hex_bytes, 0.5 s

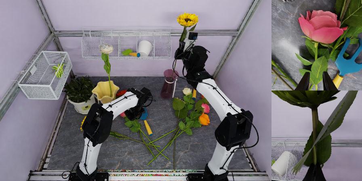R 239 453 704, -12 -10 99, 99 7 12, 4. L -19 819 469, -13 98 12, 77 2 64, 20. Camera 889, 0 77 64, 100 0 0

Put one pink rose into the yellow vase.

6078438357BE77681AFFF7BF7F49337FD7FA806C8D
